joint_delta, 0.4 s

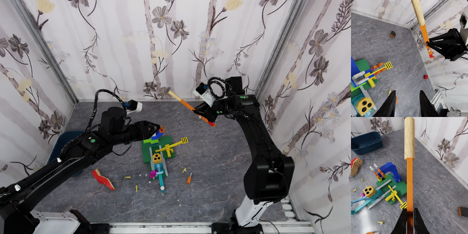R joints 4 98 97 -52 -45 -41, 412 -156 293, 37 73 -57, 88 -47 -3, 8. L joints -36 76 67 -17 16 -43, 315 20 300, 53 -73 -44, -33 -65 68, 30. Camera -128 -65 903, 64 0 -77, 0 -100 0

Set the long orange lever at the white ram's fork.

R534448466501440474492 L445521536598396315501
